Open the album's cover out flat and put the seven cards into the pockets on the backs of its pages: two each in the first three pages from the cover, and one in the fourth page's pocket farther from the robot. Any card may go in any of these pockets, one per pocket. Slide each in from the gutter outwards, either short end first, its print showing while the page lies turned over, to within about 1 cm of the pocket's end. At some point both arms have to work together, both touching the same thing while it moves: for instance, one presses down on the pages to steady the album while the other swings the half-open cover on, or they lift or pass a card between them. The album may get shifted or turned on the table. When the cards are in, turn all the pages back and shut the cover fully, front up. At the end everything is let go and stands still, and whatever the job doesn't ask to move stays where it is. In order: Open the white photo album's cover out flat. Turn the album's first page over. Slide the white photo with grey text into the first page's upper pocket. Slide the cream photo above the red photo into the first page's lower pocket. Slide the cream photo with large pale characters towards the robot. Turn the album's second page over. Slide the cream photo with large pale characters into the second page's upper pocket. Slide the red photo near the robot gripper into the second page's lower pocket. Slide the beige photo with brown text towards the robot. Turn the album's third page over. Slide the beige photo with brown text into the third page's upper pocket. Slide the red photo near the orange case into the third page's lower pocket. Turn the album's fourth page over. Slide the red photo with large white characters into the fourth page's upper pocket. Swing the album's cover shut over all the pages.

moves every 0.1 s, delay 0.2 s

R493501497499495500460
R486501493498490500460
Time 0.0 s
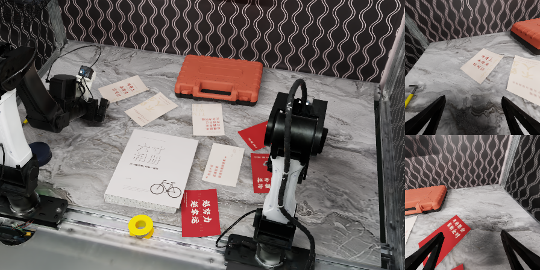C544 R564706479528529592595507469094 L415718518522545586595511470094

R476502488497483499460
R468502484496478499460
R462504483495474498460
R459507482494472499473
R457510481493471499491
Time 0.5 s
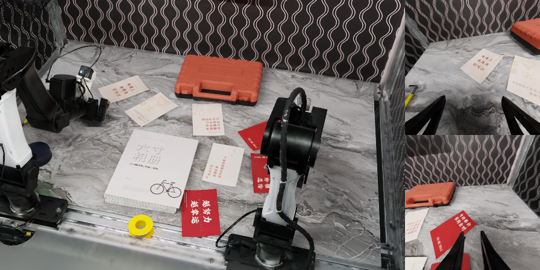C544 R557705475512530595599506485009 L415718518522546586595511470094

R457511480493471499500
R455512479493470498500
R455512478493470498500
R455513477492470498500
R456512476492470498500
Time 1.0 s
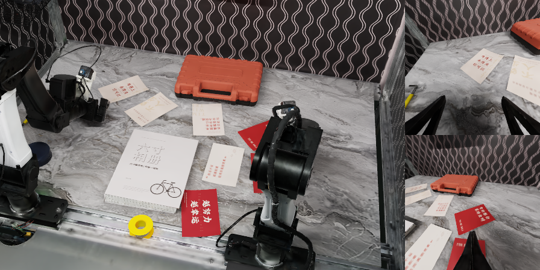C544 R544706469482535592598503518000 L415718518522546586595511470094

R457510476493470498500
R457506478494470498500
R457503479496470498500
R456502478496470498500
R456502477497470497500
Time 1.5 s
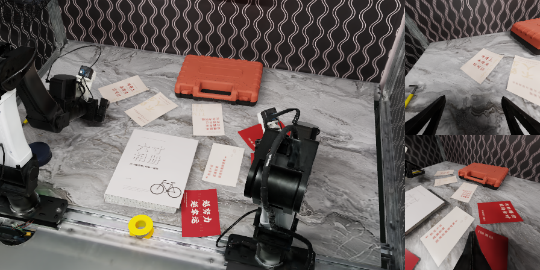C544 R530709462455543579588503548000 L415718518522546586595511470094

R457501477497470497500
R458501477497470497500
R460501477497472498500
R471502481497479499500
R474502482497481499500
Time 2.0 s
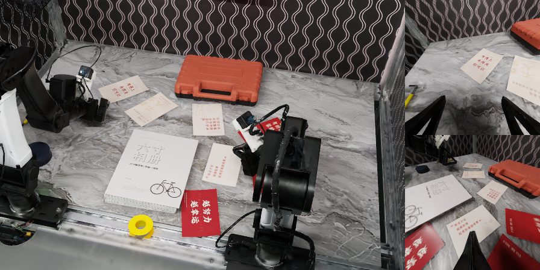C544 R516710455434548558566500575000 L415718518522546586595511470094

R477501484497483499500
R477499486498483500500
R480499487498486501500
R483499488498488501500
R485497489498489501500
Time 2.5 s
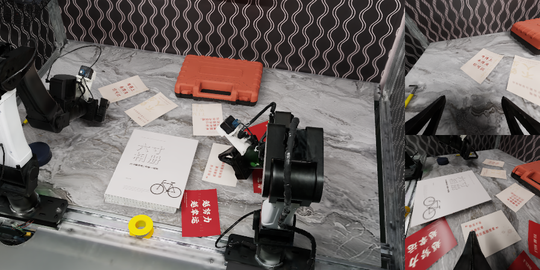C544 R508712451426552543551500586000 L415718518522546586595511470094

R486496491498490501500
R486496491498490501500
R486497491498490502500
R488498491498492502500
R491497493498494502500
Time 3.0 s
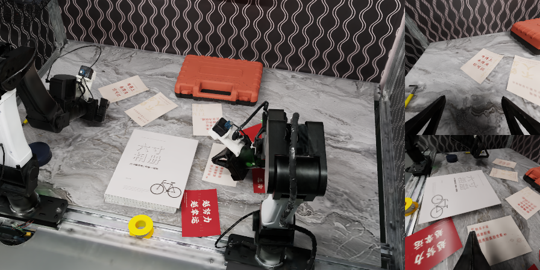C544 R504712449423553536542499591000 L415718518522546586595511470094

R493496494498495502500
R494496495498496502500
R495496495498497503500
R495496495498497503500
R495496495498497503500
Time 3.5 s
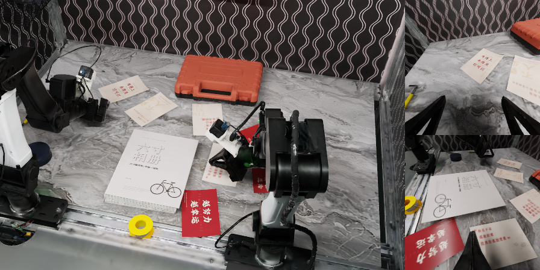C544 R503712448423554533539499592000 L415718518522546586595511470094

R496496496498497502500
R497497497499498502500
R498498498
hold
hold
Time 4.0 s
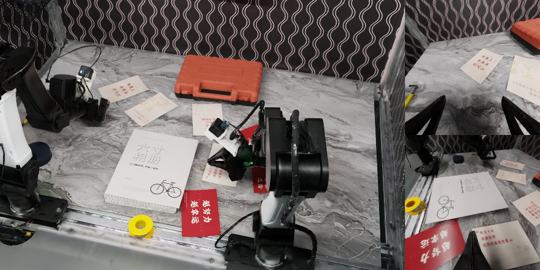C544 R502711447421552531537501593000 L415718518522546586595511470094

hold
hold
R497507496
R493512493
R488522487
R487527486
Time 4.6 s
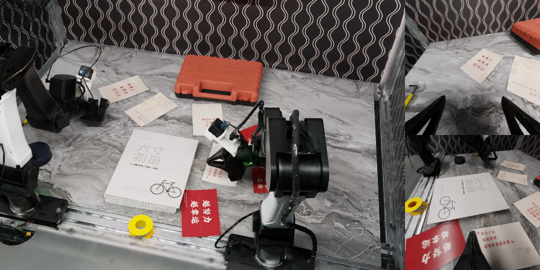C544 R500712446420552529535502594000 L415718518522546586595511470094

R491522493501503498500
R494518499502504498500
R496514504504505498500
R496515502503504498500
R497514501503504498500
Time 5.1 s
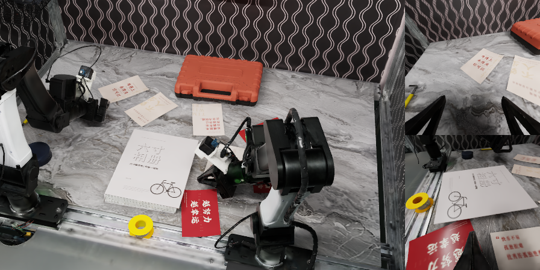C544 R495720439418552525532504595000 L415718518522546586595511470094

R498510504503505498500
R500509505503505498500
R500509506503505498500
R501510506503505498500
R500510505503504499500
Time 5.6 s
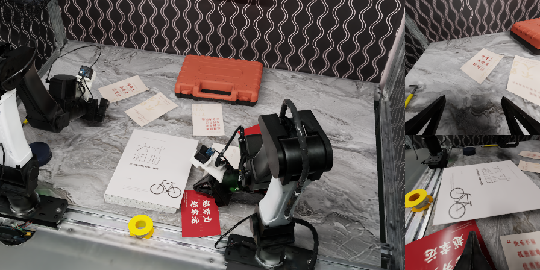C544 R493724437418552525532504595000 L415718518522546586595511470094

R501508506503504499500
R502504507503504499500
R503501507503504498500
R503501506503504498500
R503502504502504498500
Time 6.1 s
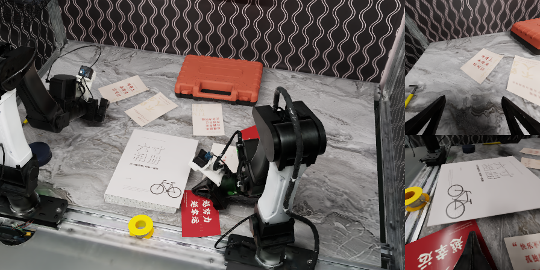C544 R492727437418552526532504595000 L415718518522546586595511470094

R503501504502504498500
R503502503501503499500
R502501503
R502500502
hold
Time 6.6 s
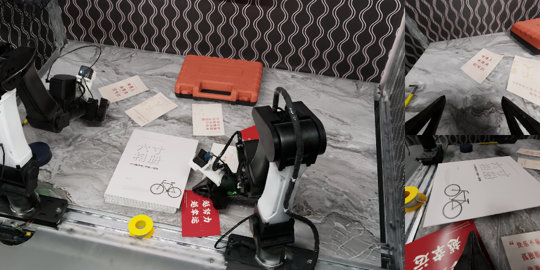C544 R492727438420552529535502594000 L415718518522546586595511470094

hold
hold
R495501500 L500493500500500500460
R490501502 L500486500500500500460
R486501503 L494475496499506498460
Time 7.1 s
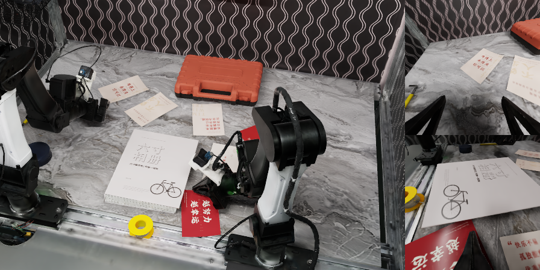C544 R492727438420552530535501594000 L415718518522546586595511470076

R484499505500502500500 L490465493498511497460
R488490508 L485465488496518496460
R492483509502503500500 L487473483493524496472
R492475510502503501500 L491487477489528496489
R490472509 L495496472487531496500
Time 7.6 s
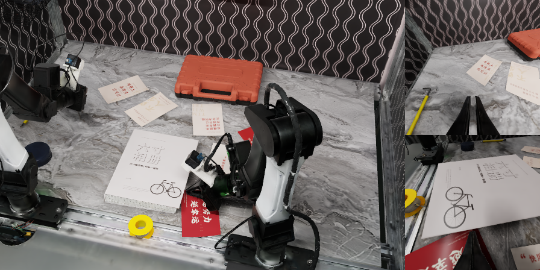C544 R488727438420553529535502594000 L407705517530544585593507463000

R486468507 L498500470487533496500
R484464506 L498500469489534495500
R481460506 L499503469490533495500
R481459505497501499500 L499508468490532494500
R486471503496501498500 L504508471492526494500
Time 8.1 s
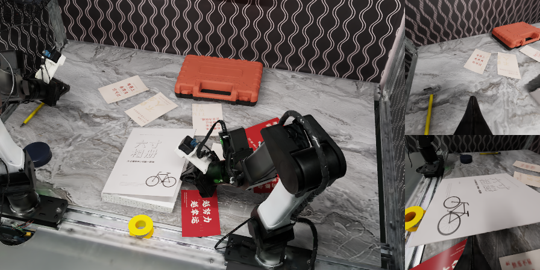C544 R482714441420551531535499594000 L399703512553554566579498438000

R485472503496502498500 L504508473494524494500
R483471503496502498500 L503508474495523494500
R479464505 L498509477495521495500
R474460508 L497512477495520495500
R471462509 L498515476495520495500
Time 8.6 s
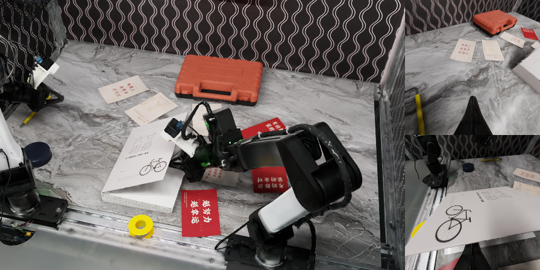C544 R475703441420553528535502594000 L395709505568559544560489421000

R468465509 L498517477495520494500
R478476508 L501509481497515494500
R476478510 L503510483498511494500
R472479510 L503513485498509495500
R462473511 L501520488497508496500
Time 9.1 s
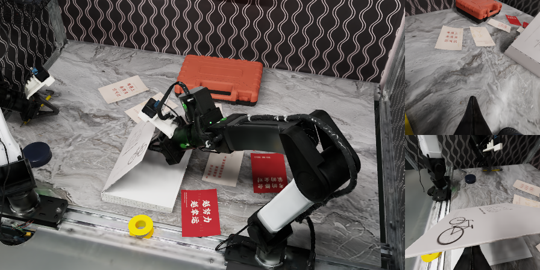C544 R464692444421554529535502594000 L392717501576559527544484412000

R471475510 L500515491497506496500
R471477511502502502500 L501511492498504497500
R467481511502502501500 L501508494499502497500
R458480512 L501510495498501497500
R468482510 L502508495498501497500
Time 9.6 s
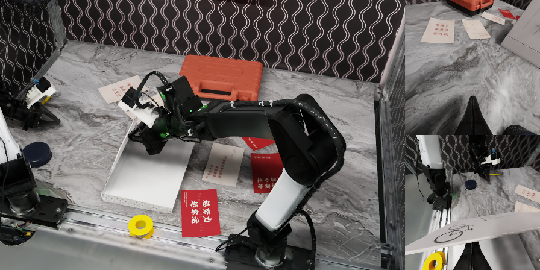C544 R452687446421555528535502594000 L391724499578559521538483409000

R469486510501503501500 L502505495498501497500
R466491511 L502501495498500497500
R458492511 L503500494497500497500
R456498512501502500500 L503499494497500497500
R457502512 L503499494497500497500
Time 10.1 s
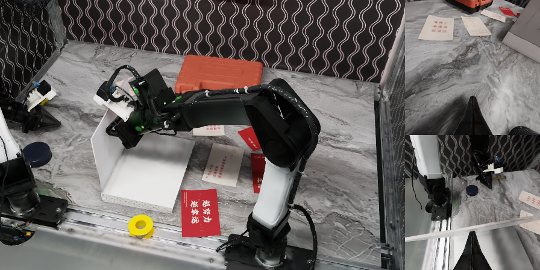C544 R438686449422557528535502594000 L391726499578559521537483409000

R464501511502502502500 L503499494497500497500
R465505511502501502500 L503499494497500497500
R464506512503501502500 L503499495497500497500
R468500511503501503500 L502498497
R472505508503501503500 L502498499
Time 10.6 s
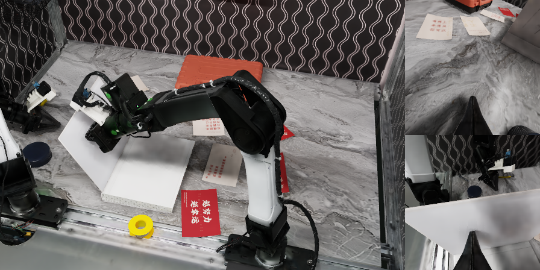C544 R425694452425560527535503594000 L391727498579558520537481409000

R475509507503501503500 L501498501
R481512509503501503500 L500498502
R489514508503500503500 L500498502
R508507508503500503500 L500498502
R525503507503499503500 L500499502
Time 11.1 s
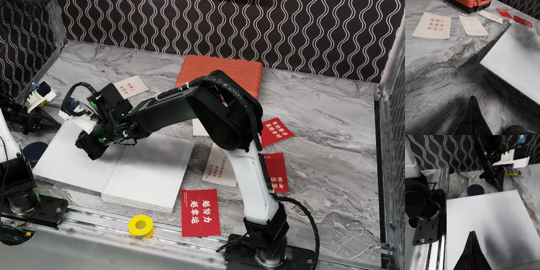C544 R418703453426562526535502594000 L392726497580557519536479409000

R535502506502498501500 L500499502
R538491507503497503500
R534481505505496505500
R534482502505494505500
R522485501504494505500
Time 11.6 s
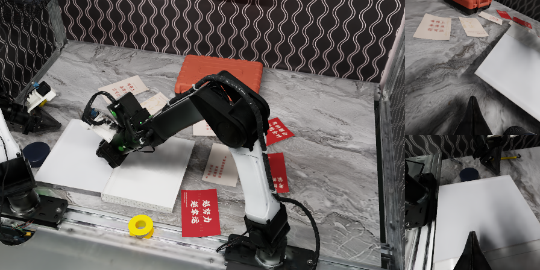C544 R433710455429565526537503593000 L392726497580557519536479409000

R524489501504494504500
R527491500504494503500
R535493499504494502500
R525489501504495503500
R525491500504494503500
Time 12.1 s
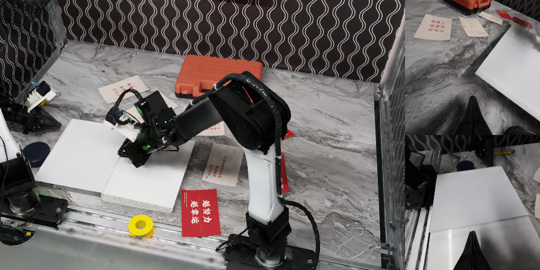C544 R448712455428565525535503594000 L392726497580557519536479409000

R528495498503493502500
R537498497502493501500
R527495499502494501500
R527495497502493501500
R529498495502493501500
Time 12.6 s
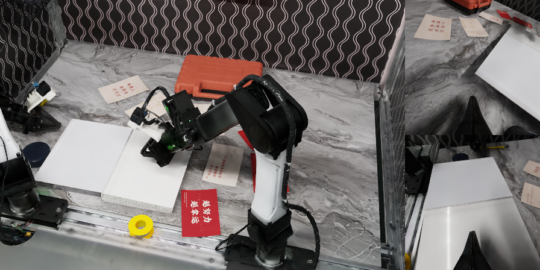C544 R462713458428565525535503594000 L392726497580557519536479409000

R536502493501492500500
R528499495501494500500
R522499494501493501500
R519500492502492501500
R520502492501493501500
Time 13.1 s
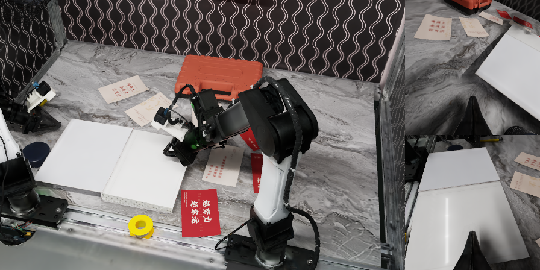C544 R474715458429566523533502594000 L392726497580557519536480409000

R519501494501494501500
R512499494501494501500
R506500493501494502500
R502501493501495502500
R501504494501495502500
